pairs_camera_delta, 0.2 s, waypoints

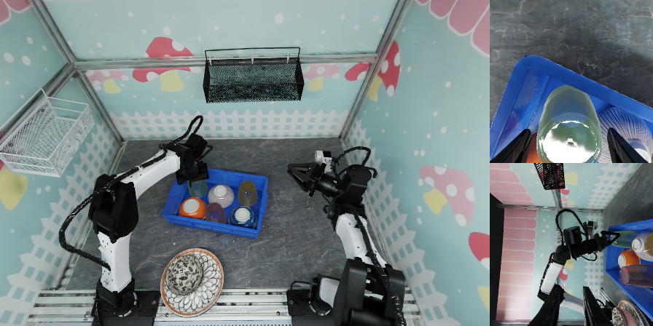R 146 20 729, -86 -39 34, 4 60 80, 24. L -203 61 956, -4 35 94, 97 -20 12, 74. Camera 880, -1 -63 -77

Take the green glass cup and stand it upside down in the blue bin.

R: grip=+1 | L: position x=-5 y=-32 z=-48 rotation rx=+6.6 ry=+2.4 rz=-1.4 grip=-1
